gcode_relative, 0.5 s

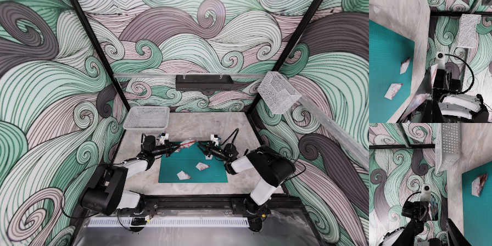R 311 -37 155, 47 88 -1, -1 0 -100, 40. L 295 93 162, 33 -92 -19, 9 -17 98, 1. Camera -58 59 800, 65 0 -76, 0 -100 0

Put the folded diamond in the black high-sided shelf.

T1 G91 G1 X21.5 Y34.2 Z2.5 A-0.2 B0.4 C1.1 S27.3
T2 G91 G1 X0.0 Y0.0 Z0.0 A0.0 B0.0 C0.0 S0.0
